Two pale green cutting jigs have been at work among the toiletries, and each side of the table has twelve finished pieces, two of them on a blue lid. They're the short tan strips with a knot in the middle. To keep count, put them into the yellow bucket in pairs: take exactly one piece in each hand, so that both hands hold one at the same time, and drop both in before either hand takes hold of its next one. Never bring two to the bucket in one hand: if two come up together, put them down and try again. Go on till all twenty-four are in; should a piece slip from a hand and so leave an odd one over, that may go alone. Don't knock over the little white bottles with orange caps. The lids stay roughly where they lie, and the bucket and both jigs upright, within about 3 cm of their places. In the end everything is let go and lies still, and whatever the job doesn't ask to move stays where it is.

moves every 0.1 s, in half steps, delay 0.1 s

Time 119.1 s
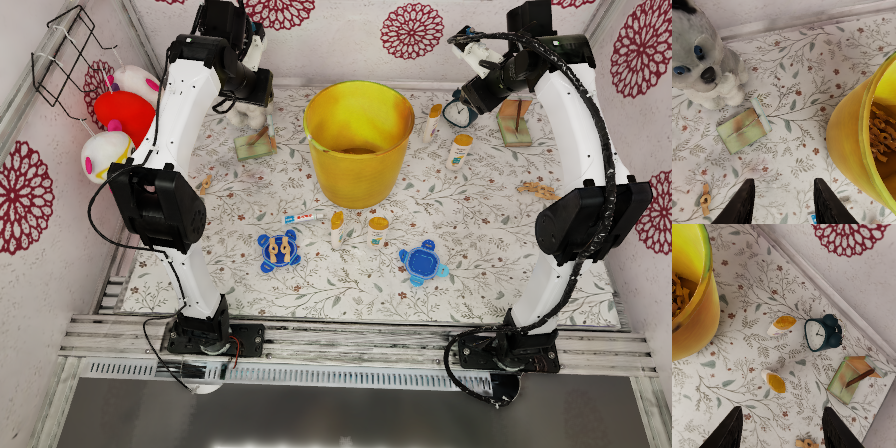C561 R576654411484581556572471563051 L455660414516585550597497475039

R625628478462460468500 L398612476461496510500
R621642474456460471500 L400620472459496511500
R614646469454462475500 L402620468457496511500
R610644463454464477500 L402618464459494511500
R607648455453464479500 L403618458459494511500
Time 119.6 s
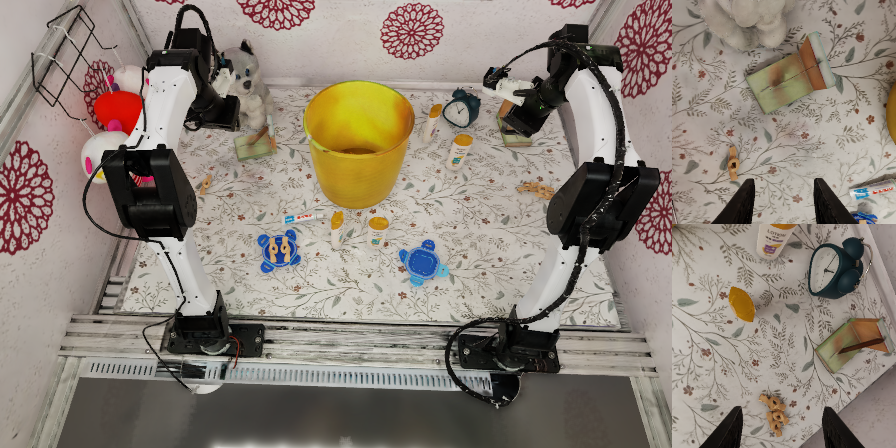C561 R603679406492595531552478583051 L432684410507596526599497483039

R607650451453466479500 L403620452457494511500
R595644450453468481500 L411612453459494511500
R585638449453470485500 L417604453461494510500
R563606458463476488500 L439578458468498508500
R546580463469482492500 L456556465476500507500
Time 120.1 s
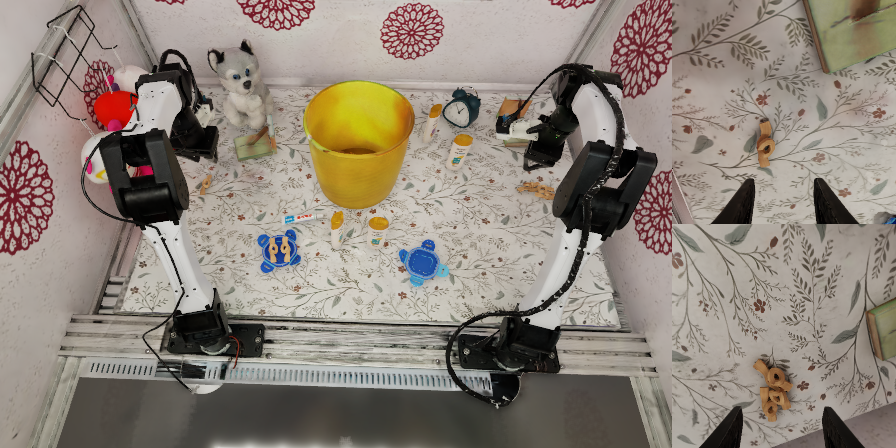C561 R618701401498600509537492593051 L418702403502600506599499490039

R528548472480488495500 L476530473484502505500
R517532479486494499500 L487518481488502503500
R511526481488498501500 L491512487490502501500
R509526481488500503500 L493512486492502501500
R509524481488500503500 L493512488492500501500
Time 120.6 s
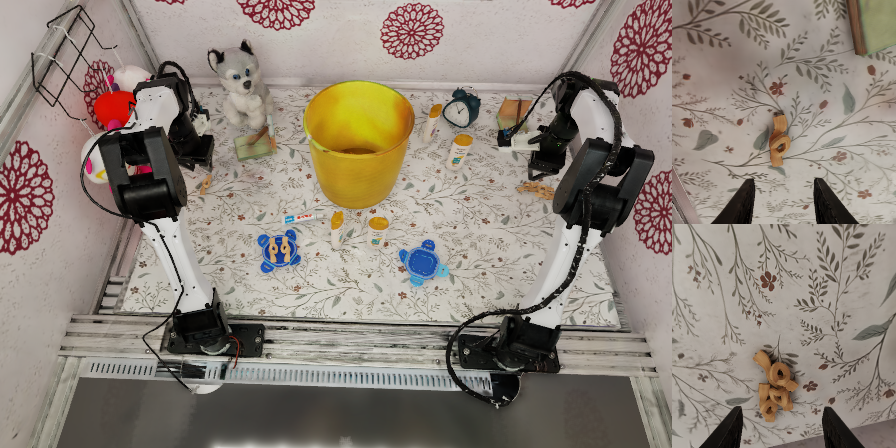C561 R621704399501600505532495595051 L416705402500600503599500489039

R509524481486500503500 L493512488492500501500
R507522482488500503500 L493510488492500501500
R503514486490500503500 L495508490
R499502492 L498500494
R498496496 L500496498
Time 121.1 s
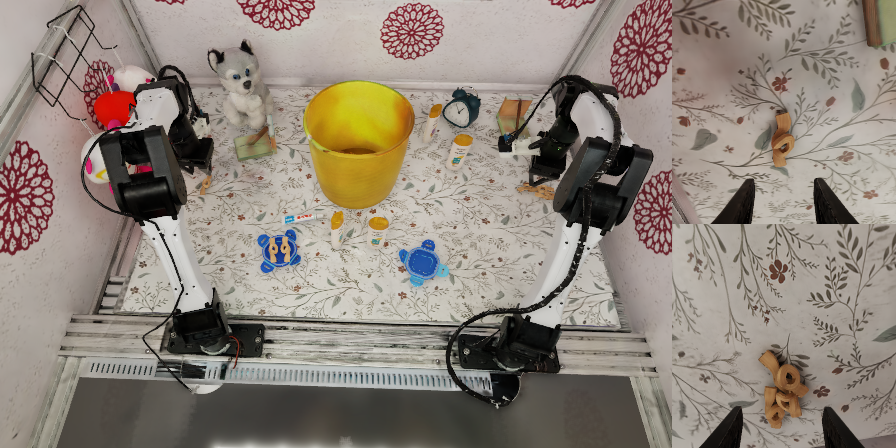C561 R622708397500600500532500595051 L415707400500600499599500489039

R498496500
R500496502 L500496502
R500496504 L500496504
R500496504 L500496504
L500496504
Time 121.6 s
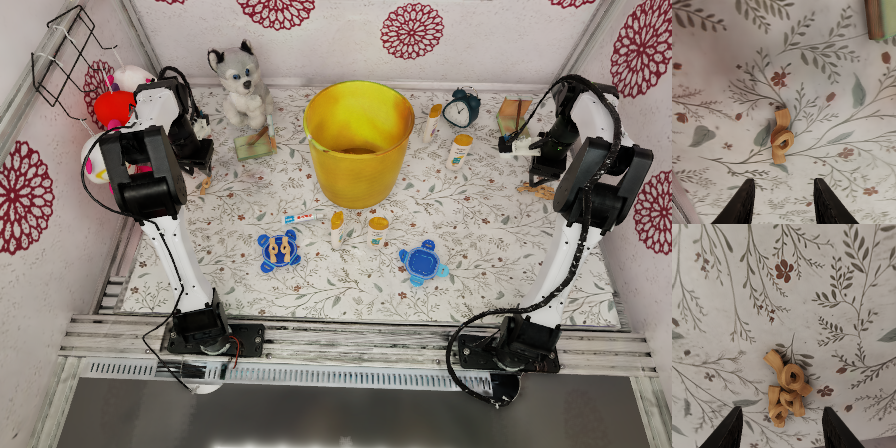C561 R622707397500600499532501595051 L415707400500600499599500489039

L500498504
L500498504
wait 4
R502520500500500498500 L500520502
R504540502502500496500 L498542502502502500500
R504556500 L498556500
R504560500 L500566496
R504550508 L498560498
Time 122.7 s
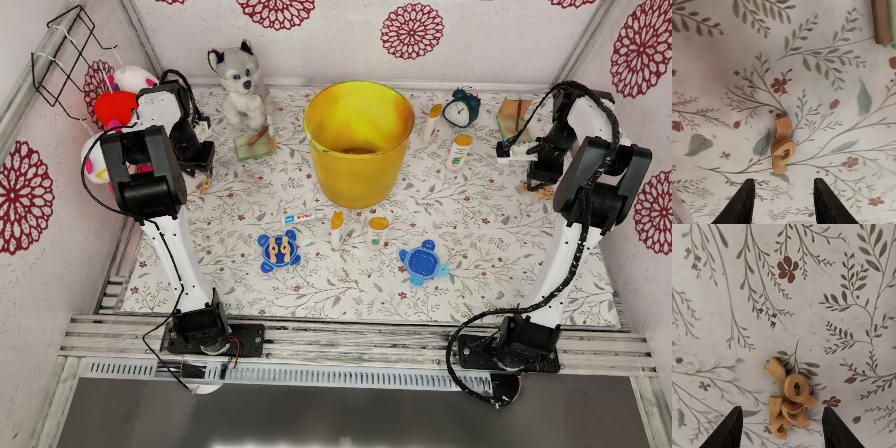C561 R622713396500600498532502595051 L415712400500600499599500488039

R505544510 L498550502
R502542508 L498544502
R502542504 L498540500
R502532502 L498532496
R500524502 L498524496
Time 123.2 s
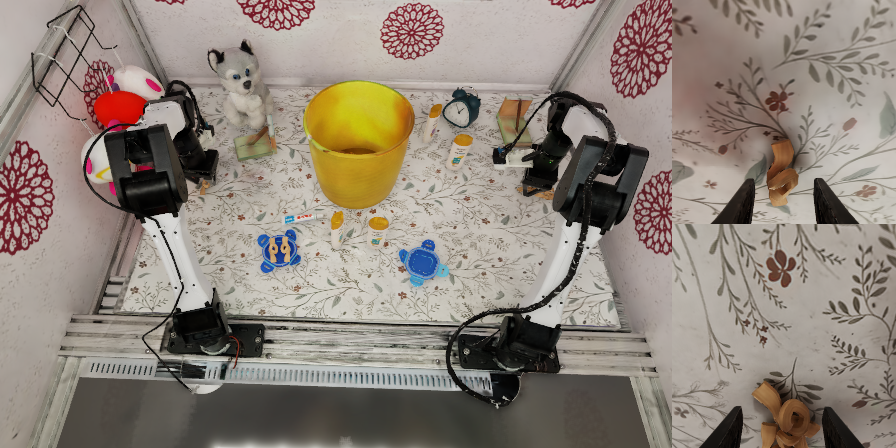C561 R622719397501600500532500595051 L415718401500600500599500488039

R500516500 L498518494
R500514498 L498516492
R500514496 L499516492
R500514496 L499516490
R500512496498500500462 L499512492496500500472
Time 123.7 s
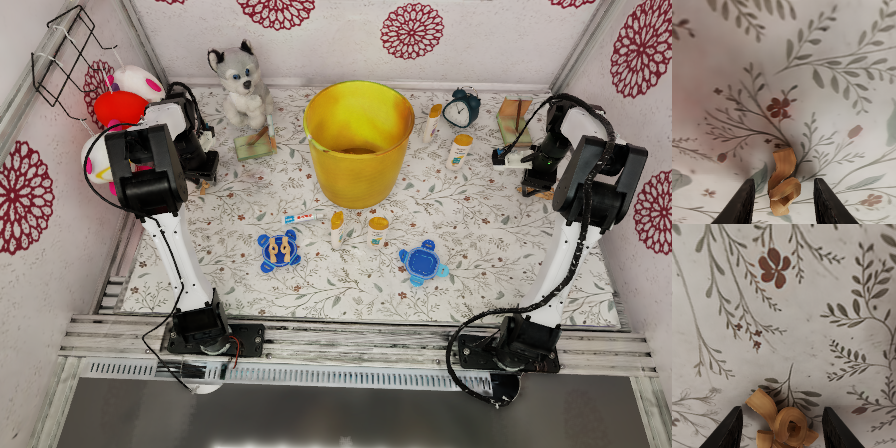C561 R623720397501600501532499595051 L414719401500600500599500488039

R500508498498500500462 L500508494498500500472
R500504500498500500479 L500502498500500500484
R498502498498500500489 L500500498500500500493
R500502498498500500489 L500500498500500500493
R500502498498500500489 L500500498500500500493
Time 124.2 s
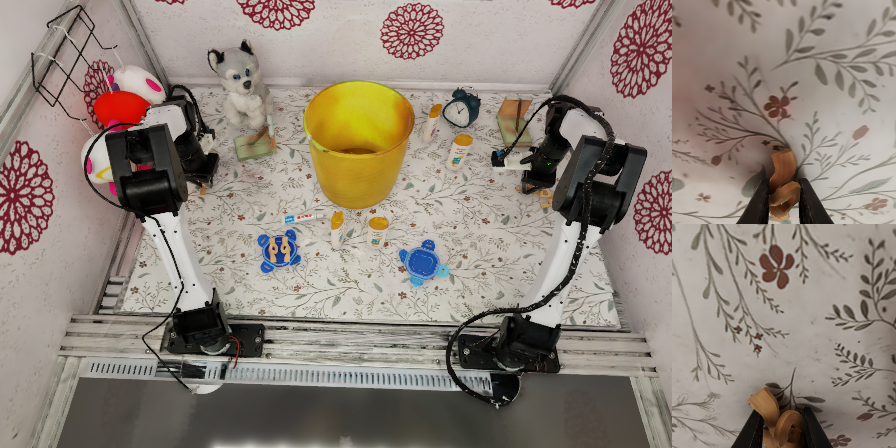C561 R623721397501600500532499595024 L414720400500600499599500488019

R500482498 L500482498
R500462498 L500462498
R500426498 L500426498
R500394500 L500390500
R498382498 L498366504
R495380490 L500356502
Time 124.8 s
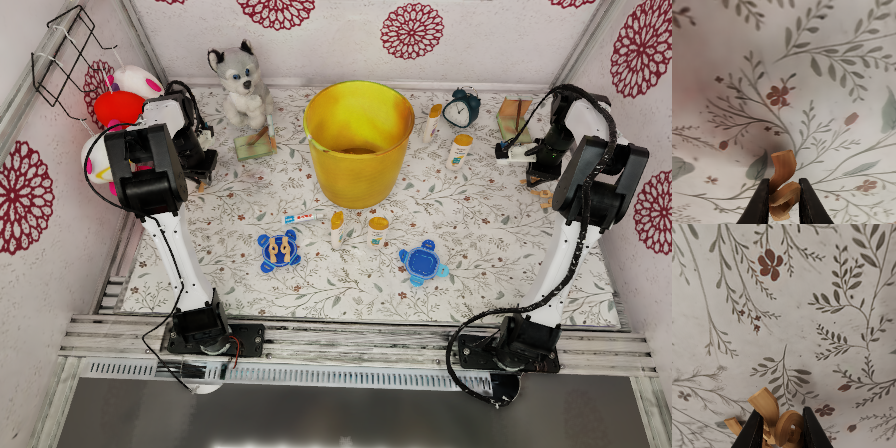C561 R624710399502600501532498595024 L414713401500600498599500488019

R493416482 L502388494
R493448478 L505424488
R491474479 L505456484
R493480486 L505464490
R496478492 L504464498
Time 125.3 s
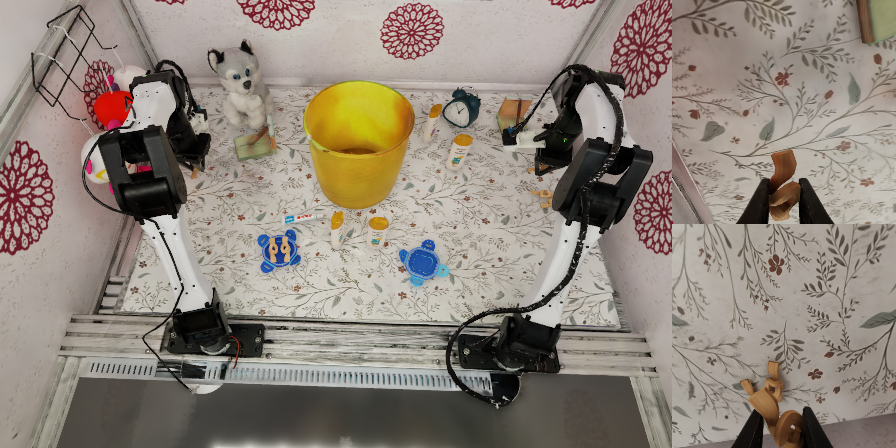C561 R623702397501600498532501595024 L414703400500600497599500488019

R498478496 L502464500
R498478498 L502466504506500502490
R498480502 L500470506506500502490
R498480504506500500490 L500480504504500502504
R500480504506500498490 L502494502
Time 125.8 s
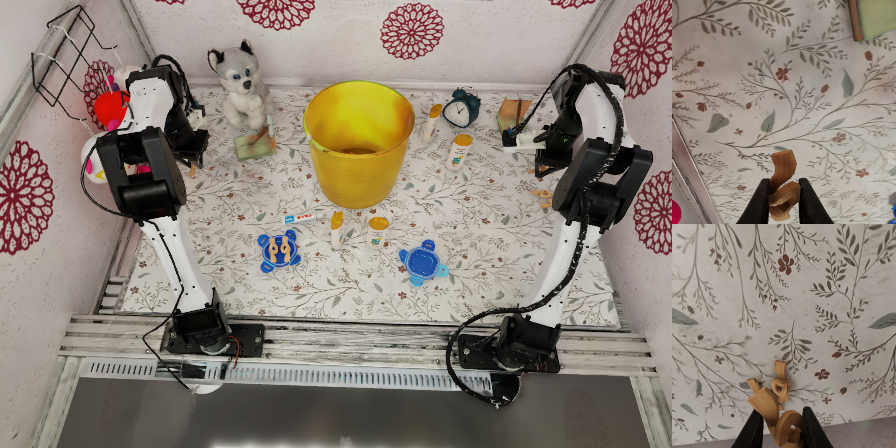C561 R623702397501600497532502595024 L414698401499600500599501488019

R500484504506500500490 L502504500500500500490
R500486504 L502506500
R500494502 L500506500
L500506500
L500506500500500500504
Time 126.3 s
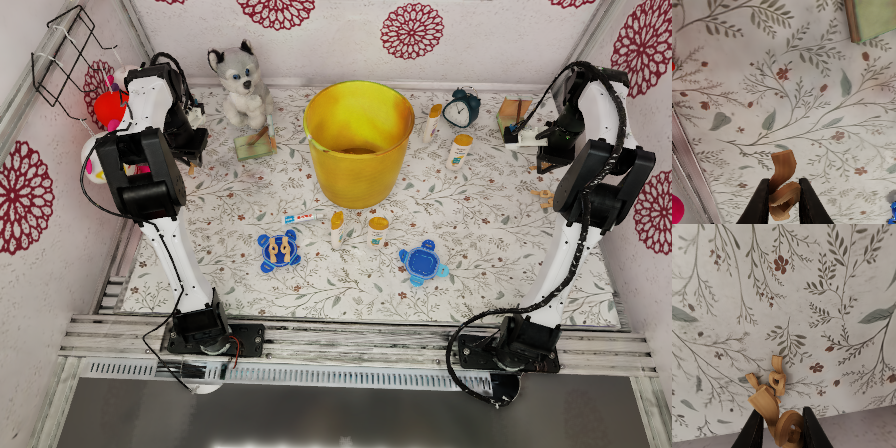C561 R623699397502600500532500595024 L414698400499600500599501488019

R498504500 L500506500
R498504500 L500504500498500500490
hold
hold
hold
